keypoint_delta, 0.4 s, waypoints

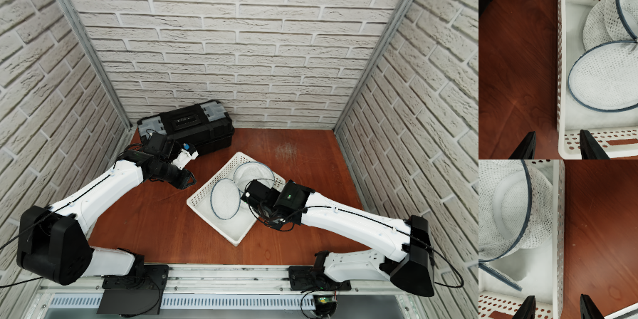R 111 654 295, -1 91 41, 77 27 -58, 41. L -166 653 415, 43 85 31, 78 -18 -60, 41. Camera 816, 2 79 62, 100 -3 0

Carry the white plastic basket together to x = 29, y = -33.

R501498500500498505506500498 L500498495505499490500503496
